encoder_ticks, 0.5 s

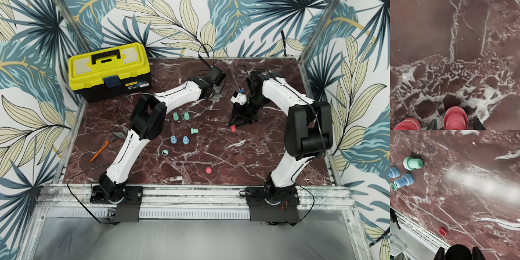R joints 11 98 72 -69 -32 3, 265 -160 110, -20 51 -84, 6 -85 -53, 24. L joints -43 142 119 -34 -17 -25, 475 -74 41, 56 -14 -82, -24 -97 0, 31. Camera -159 -24 879, 46 2 -89, 1 -100 -2
2175,3165,2866,1261,1681,2077,24,1559,3660,3406,1656,1856,1769,31

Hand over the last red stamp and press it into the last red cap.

2175,3165,2866,1261,1681,2077,0,1549,3574,3352,1671,1827,1778,32
